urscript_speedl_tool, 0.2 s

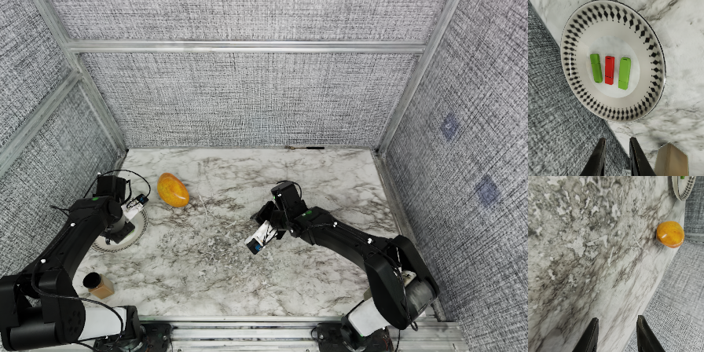R -20 757 440, -62 70 37, -58 -72 39, 33. L -459 757 412, -40 88 25, 72 48 -50, 19. Camera 893, 0 77 64, 100 0 0

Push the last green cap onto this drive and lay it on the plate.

speedl(in_tool([0.000, 0.000, 0.000, 0.00, 0.00, 0.00]), a=5) # right
rq_move(163) # right
speedl(in_tool([0.000, 0.002, 0.002, 0.00, 0.00, 0.00]), a=5) # left
rq_move(203) # left
